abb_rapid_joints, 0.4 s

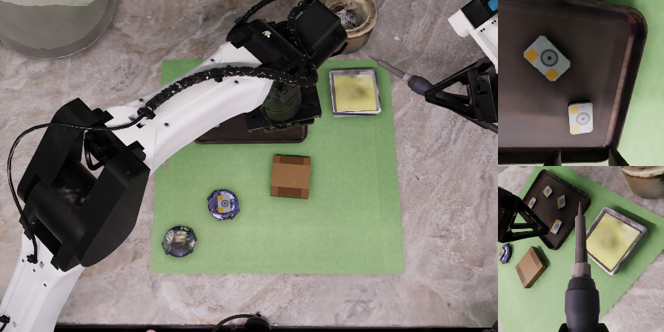R joints -11 106 72 -56 -52 -44, 350 -240 124, 17 77 -62, 61 -58 -55, 18. L joints -44 132 108 -55 0 -55, 349 -41 45, 14 -14 -98, 16 -97 16, 34. Camera 0 5 859, 32 1 -95, 0 -100 -1
T_ROB_R: MoveAbsJ [-10.8,105.5,72.2,-55.9,-51.5,-43.8], vmax, fine, tool0;
T_ROB_R: g_MoveTo 18.0;
T_ROB_L: MoveAbsJ [-43.6,131.8,107.8,-55.1,0.4,-54.5], vmax, fine, tool0;
T_ROB_L: g_MoveTo 33.7;

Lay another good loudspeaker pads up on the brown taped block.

T_ROB_R: g_MoveTo 0.0;
T_ROB_L: MoveAbsJ [-43.4,135.6,108.9,-52.2,0.3,-54.3], vmax, fine, tool0;
T_ROB_L: g_MoveTo 34.3;
